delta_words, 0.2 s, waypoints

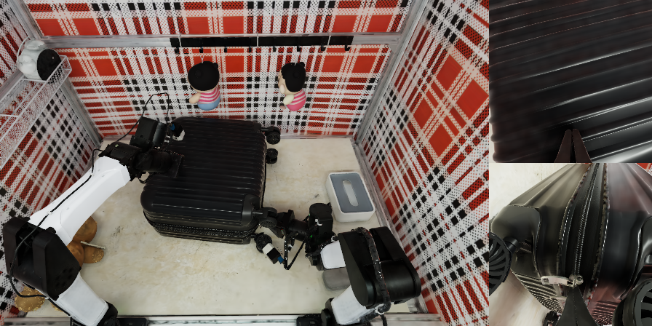R 58 773 412, -86 23 46, -24 -97 4, 0. L -209 654 535, 22 80 56, 93 0 -37, 0. Camera 885, 0 77 64, 100 1 0

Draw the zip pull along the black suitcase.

R left 12 down 12 near 23 tipnear 6 cw 5 tipright 3 L left 2 down 20 near 6 tipnear 4 tipleft 1
